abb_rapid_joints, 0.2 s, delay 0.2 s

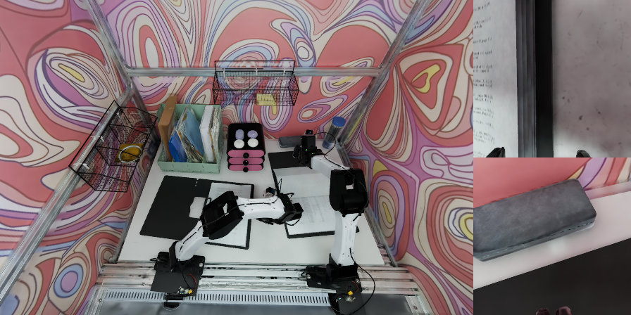R joints 10 126 91 -4 11 15, 591 -230 86, 79 -5 -62, -13 -99 -8, 2. L joints -66 128 99 -77 -33 -62, 229 4 46, 41 44 -80, -6 -86 -50, 43. Camera -143 38 891, 63 8 -77, 9 -100 -2
T_ROB_R: MoveAbsJ [10.2,125.8,90.9,-4.3,10.7,14.9], vmax, fine, tool0;
T_ROB_R: g_MoveTo 1.8;
T_ROB_L: MoveAbsJ [-66.5,128.1,98.6,-76.9,-33.1,-61.6], vmax, fine, tool0;
T_ROB_L: g_MoveTo 43.0;

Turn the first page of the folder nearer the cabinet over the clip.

T_ROB_R: MoveAbsJ [9.0,127.6,91.3,0.5,3.8,6.5], vmax, fine, tool0;
T_ROB_R: g_MoveTo 1.3;
T_ROB_L: MoveAbsJ [-66.5,129.4,97.1,-79.4,-35.7,-63.2], vmax, fine, tool0;
T_ROB_L: g_MoveTo 44.0;
